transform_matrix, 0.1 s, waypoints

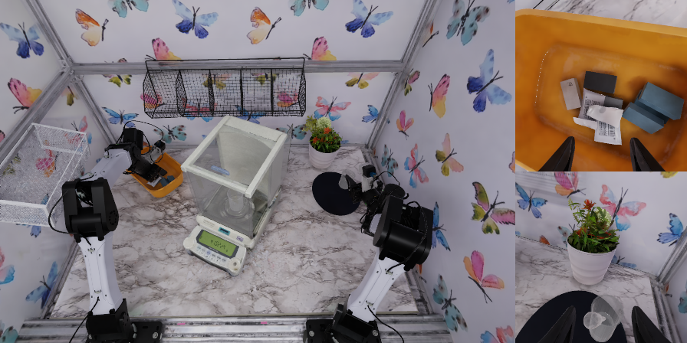R 471 -420 132, 97 23 -13, 25 -96 16, 55. L 543 343 72, 41 2 -91, -46 -86 -23, 53. Camera -122 -69 885, 63 0 -77, -1 -100 0
right matrix: 0.085 0.245 0.966 0.471 0.185 -0.956 0.227 -0.420 0.979 0.159 -0.127 0.132; gripper: 0.055
left matrix: 0.784 -0.463 0.414 0.543 -0.517 -0.856 0.021 0.343 0.344 -0.231 -0.910 0.072; gripper: 0.053

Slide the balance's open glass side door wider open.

right matrix: 0.017 0.340 0.940 0.428 0.210 -0.921 0.329 -0.392 0.978 0.191 -0.087 0.166; gripper: 0.056
left matrix: 0.774 -0.463 0.433 0.488 -0.522 -0.853 0.022 0.340 0.359 -0.243 -0.901 0.134; gripper: 0.054
